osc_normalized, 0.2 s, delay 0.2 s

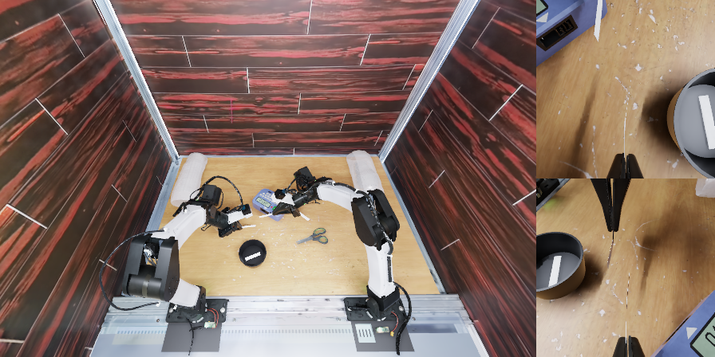R 329 28 99, -23 83 -50, 97 25 -2, 0. L 271 176 83, 13 -55 -83, -96 -26 2, 0. Camera -127 58 876, 63 0 -77, -1 -100 -1

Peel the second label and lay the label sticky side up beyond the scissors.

[0.007, -0.034, 0.018, -0.012, 0.041, -0.058, 1.00, -0.021, -0.004, 0.006, -0.002, 0.003, 0.008, 1.00]
